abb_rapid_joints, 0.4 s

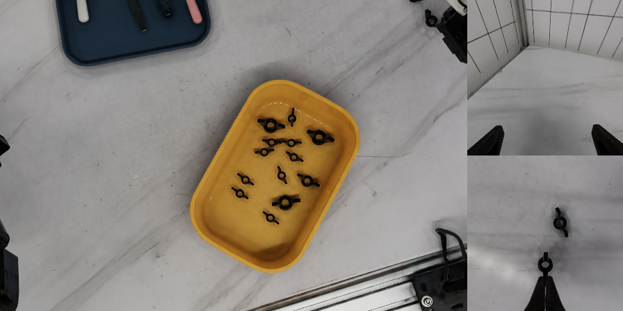R joints -15 99 60 -34 -12 -38, 354 -358 40, 33 12 -94, 44 -90 3, 3. L joints -3 91 24 48 -22 -9, 395 349 99, 89 33 -32, 35 -94 3, 92. Camera 156 8 772, 14 -3 -99, -29 -96 -1
T_ROB_R: MoveAbsJ [-14.9,98.8,59.5,-33.7,-11.6,-38.1], vmax, fine, tool0;
T_ROB_R: g_MoveTo 3.4;
T_ROB_L: MoveAbsJ [-2.8,91.0,24.0,47.5,-22.0,-9.0], vmax, fine, tool0;
T_ROB_L: g_MoveTo 91.6;

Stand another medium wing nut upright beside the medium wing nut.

T_ROB_R: MoveAbsJ [-15.3,100.3,57.9,-32.0,-12.8,-38.2], vmax, fine, tool0;
T_ROB_R: g_MoveTo 0.0;
